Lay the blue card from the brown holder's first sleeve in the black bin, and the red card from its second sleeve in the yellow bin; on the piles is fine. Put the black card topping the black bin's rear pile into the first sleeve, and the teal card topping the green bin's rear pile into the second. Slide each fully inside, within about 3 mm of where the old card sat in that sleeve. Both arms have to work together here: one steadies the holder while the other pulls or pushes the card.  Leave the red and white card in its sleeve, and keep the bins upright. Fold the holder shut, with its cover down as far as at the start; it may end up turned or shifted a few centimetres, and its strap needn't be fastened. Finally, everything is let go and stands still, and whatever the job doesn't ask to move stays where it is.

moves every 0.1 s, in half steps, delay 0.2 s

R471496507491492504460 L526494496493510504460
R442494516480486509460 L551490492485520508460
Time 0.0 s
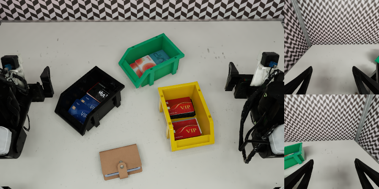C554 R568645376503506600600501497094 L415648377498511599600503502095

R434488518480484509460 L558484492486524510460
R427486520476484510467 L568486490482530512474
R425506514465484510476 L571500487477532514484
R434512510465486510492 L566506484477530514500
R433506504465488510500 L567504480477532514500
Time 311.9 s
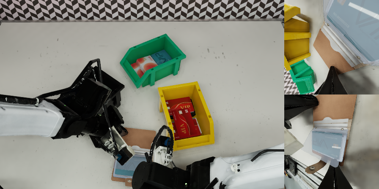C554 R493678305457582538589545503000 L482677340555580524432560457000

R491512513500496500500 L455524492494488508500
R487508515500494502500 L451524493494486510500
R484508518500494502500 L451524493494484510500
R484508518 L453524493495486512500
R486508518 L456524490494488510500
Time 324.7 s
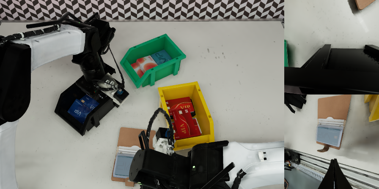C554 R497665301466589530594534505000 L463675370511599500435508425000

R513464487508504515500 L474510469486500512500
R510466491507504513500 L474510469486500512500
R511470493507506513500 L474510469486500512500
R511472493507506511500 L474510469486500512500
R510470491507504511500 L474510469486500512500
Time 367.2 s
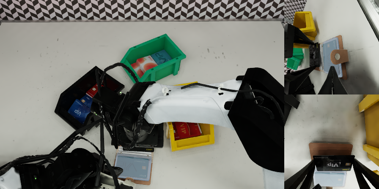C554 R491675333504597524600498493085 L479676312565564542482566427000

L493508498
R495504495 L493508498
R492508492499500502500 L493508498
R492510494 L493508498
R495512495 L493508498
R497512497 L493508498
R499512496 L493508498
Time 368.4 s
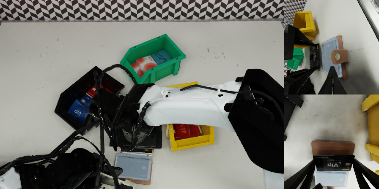C554 R490675333502597525600499494085 L479676312564564542482566427000

R499508496 L493508498
R499508496 L493508498
R501508498 L493508498
R501508498 L493508498
R501506498 L493508498
R501506498 L493508498
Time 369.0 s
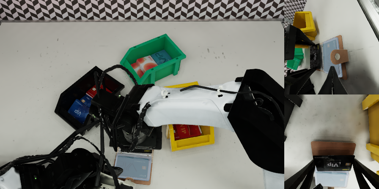C554 R489675332502597524600500493085 L479676312564564542482566427000

R502504500 L493508498
L493508498
L493508498
L493508498
L493510498
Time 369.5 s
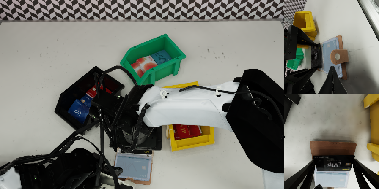C554 R489676332502597523600499493085 L479676312564564542482566427000

R500502500 L493510498
L493508498
L494506499
L494506499
L493508498
L493508498
L493508498
L493508498
L493508498
L493508498
R500500498 L493510498
R497500497 L493508498
R497500495500498500500 L493508498
R496500493 L493508498
R496500493500496500500 L493508498
R494500493 L493508498
R494500493 L493508498
R494498491 L493508498
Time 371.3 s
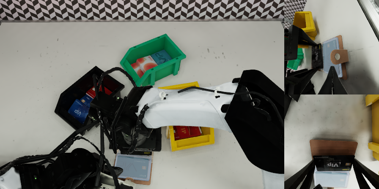C554 R489676331502597523600499494085 L479676312564564542482566427000

R494498493500496500500 L493508498
R494498493 L493508498
R495500495 L493508498
R497500497 L493508498
R497498497 L493508498
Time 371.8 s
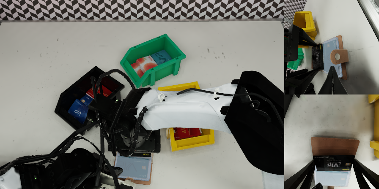C554 R488676330502597523600499495085 L479676312564564542482566427000

L493508498
L493508498
L493508498
L493508498
L493508498
R498498499 L493508498
R497500497 L493508498
R495500495 L493510498
R495500495500498500500 L493508498
R497500495 L493508498
R496500493498500500500 L493508498
R496500493 L493508498
R496500493496502501500 L493508498
R496502491494502501500 L493508498
R496502491494502501500 L493508498
R495502489492504502500 L493508498
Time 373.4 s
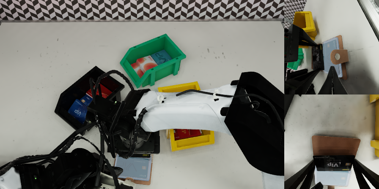C554 R488676330502597524600499496085 L479676312564564542482566427000

R496502491492504502500 L493508498
R496502491492504502500 L493508498
R495502489492502502500 L493508498
R495504489490502502500 L493508498
R495504489490502502500 L493508498
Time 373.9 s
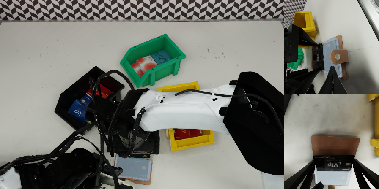C554 R488676329503597523600498494085 L479676312564564542482566427000

R495504489490502502500 L493510498
R495504489491502504500 L493508498
R497504486491504504500 L493508498
R497504488489504505500 L493508498
R497504488490502502500 L493508498
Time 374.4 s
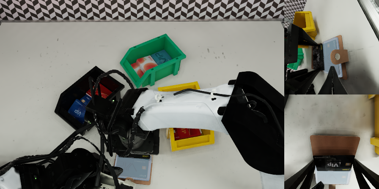C554 R488676329504598521600498492085 L479676312564564542482566427000

R497504488490502502500 L493508498
R497502488492502502500 L493508498
R497502488490502502500 L493508498
R498502490492500502500 L493508498
R498502490492500502500 L493508498
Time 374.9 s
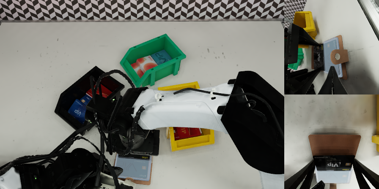C554 R488677328503598519599499489085 L479676312564564542482566427000

R498502490494498501500 L493508498
R498502492 L493508498
R498502492 L493508498
R498502492 L493508498
R498500492 L493508498
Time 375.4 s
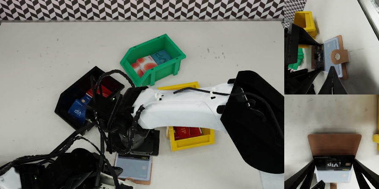C554 R488677328503598518599499489085 L479676312564564542482566427000

R499500494 L493508498
R499500494 L493508498
R499500494 L493510498
R499500494 L493508498
R499500494496500501500 L493508498
R499502494 L493508498
R501502494494502501500 L493508498
R501502494492502500500 L493510498
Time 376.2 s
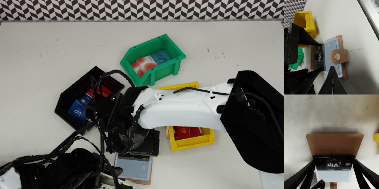C554 R488677328503599516599499489085 L479676312564564542482566427000

R500502492492502500500 L493508498
R501502494492502500500 L493508498
R501500498 L493508498
R503500497496502501500 L493508498
R503500495 L493508498
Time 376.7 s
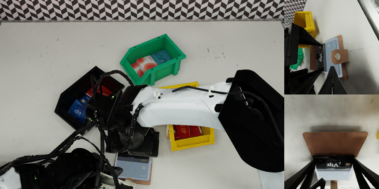C554 R487677326502599511599499488085 L479676312564564542482566427000

R503500495496502501500 L493508498
R502500493 L493508498
R504500491496504499500 L493508498
R504500493 L493510498
R502500493 L493510498
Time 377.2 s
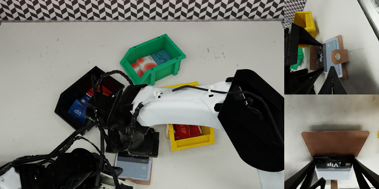C554 R487677326502599510599499488085 L479676312564564542482566427000

R502500493 L493508498
R503500495 L493506498
R503500495 L493506498
R503500495 L493508498
R503500495 L493510498
R503500497 L493508498
R503500497498500500514 L493508498
R504500499500500500510 L493508498
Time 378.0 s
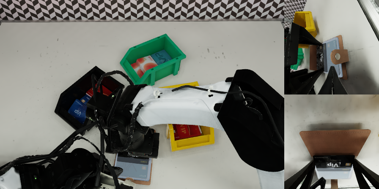C554 R487678325502600509599499486085 L479676312564564542482566427000

R503498505504500499507 L493508498
R510500506505500495500 L493508498
R510500506 L493508498
R510500506 L493508498
R510500506 L493508498
R510500506 L493508498
R508492506504500499500 L493508498
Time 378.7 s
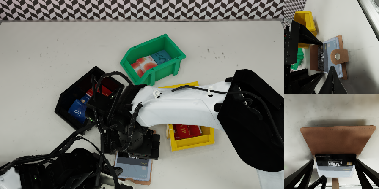C554 R486678324500600507599501487093 L479676312564564542482566427000

R506484507504500501500 L493508498
R504476507505500505500 L496498501500500500500
R502468508506500507500 L500486502503500495500
R505464519504500501500 L505476503504500491500
R505460536504500499500 L509466502505500486500
R498466544506502501460 L508466498504500491500
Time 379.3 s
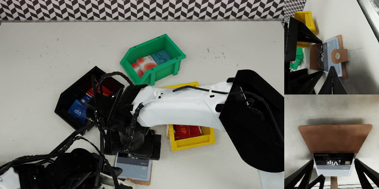C554 R488677324502600506599499487093 L478676312564564542482565427000

R494476545507500504460 L506466492502500493500
R498492544507500502460 L507466488501500498500
R498498542507500502460 L509466487500498498500
R491498539507500504460 L513466495
R489498540508500506474 L518466500504496491500
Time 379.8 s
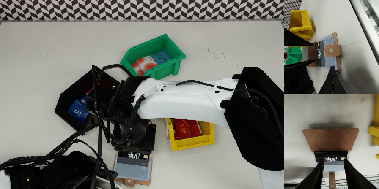C554 R489673325504600504599497487036 L475676308561568540478563425000

R489498540508500506492 L528458506508496482500
R487498540508500506500 L532456507507498480500
R488498542510500506500 L532458505507498478500
R488498542510500506500 L531462501507498478500
R488498542510500506500 L533462500507498478500
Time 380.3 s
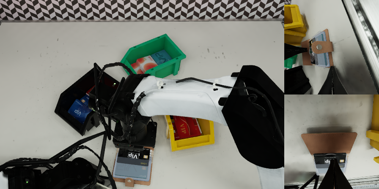C554 R490674327505600504599496487000 L473679306556573538474560424000

R487496540510500506500 L532462507507498478500
R487496538510500506500 L531462509507496478500
R486496534510500506500 L531462509507498478500
R486496534510500508500 L531462509507498478500
R488496534510502506500 L531462509507498478500
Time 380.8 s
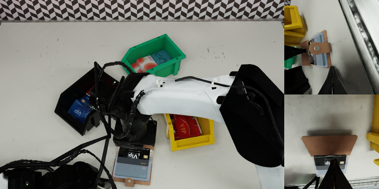C554 R490674328505600504599496487000 L473679305556573538474560424000

R489496531510502506500 L531462509507498478500
R490496525507500504500 L531462509507498478500
R493498514507500502500 L530462511505498480500
R496500507 L527468510504500483500
L520476507503500487500
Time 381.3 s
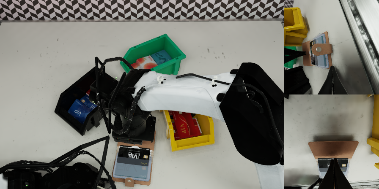C554 R488674332502600507599499487000 L474678305558571539476561425000

L515482504502500491500
L509488502
L504494501
L502496501
L504496499
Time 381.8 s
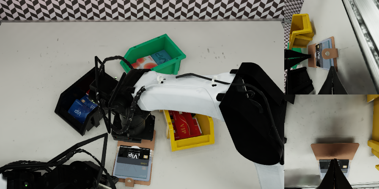C554 R488674333502600508599499487000 L477675305563567541480564426000

hold
L502496501
hold
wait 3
L498504499
hold
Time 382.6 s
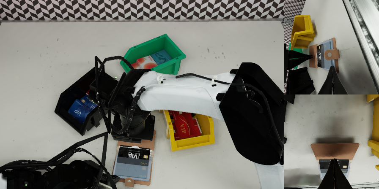C554 R488674333502600508599499487000 L477674306563566541481564426000

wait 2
R500498484498500500500 L498508500
R498498466 L498514500
R498498467 L498512500
R496494460496500501500 L500510500
R495488464 L500510500
R497486464 L498514500
R498484467 L496514501
R497482472 L494518499
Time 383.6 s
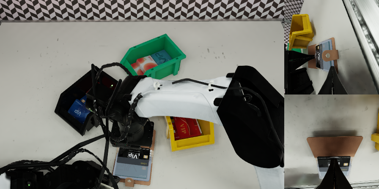C554 R488675328504600507599497487000 L478675306563567541480564426000

R498482474499500506500 L491522498
R498484474499500506500 L491524498
R494484475500500508500 L491524498
R490484476500500508500 L494522499
R490482478500500510500 L496520499
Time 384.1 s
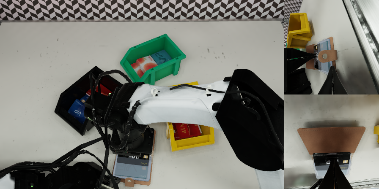C554 R488677324506600506599495487000 L478677306562567541480564426000

R491480482500500510500 L496514499
R492480483500500508500 L491514498
R491480488500500508500 L487514497
R491480488500500508500 L487514497
R493480489500500508500 L487516497
